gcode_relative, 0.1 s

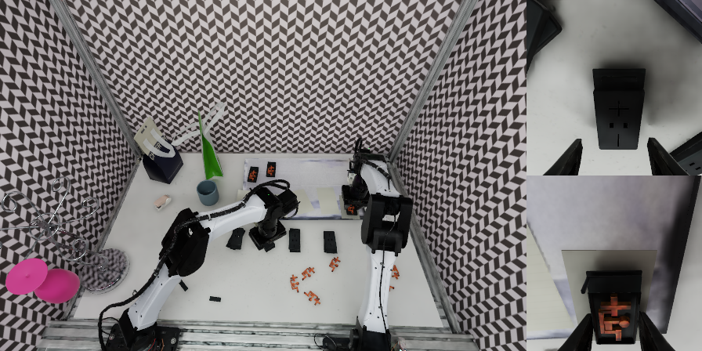R 465 -345 32, -1 0 -100, -1 -100 0, 38. L 305 -35 31, -1 1 -100, 60 -80 -1, 61. Camera -102 -61 881, 64 5 -77, 6 -100 -2

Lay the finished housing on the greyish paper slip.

T1 G91 G1 X0.0 Y0.0 Z0.0 A0.0 B0.0 C0.0 S35.1
T2 G91 G1 X0.0 Y0.5 Z0.0 A0.0 B0.0 C0.0 S60.9
